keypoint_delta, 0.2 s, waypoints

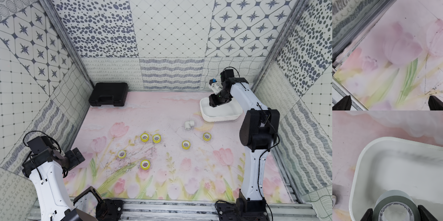R 263 685 611, -14 91 38, 94 0 35, 46. L -446 673 251, -27 91 31, 75 0 66, 93. Camera 805, -2 77 63, 100 3 0

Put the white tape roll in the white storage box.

R492563530516501507481501494 L501500500499500499499499500
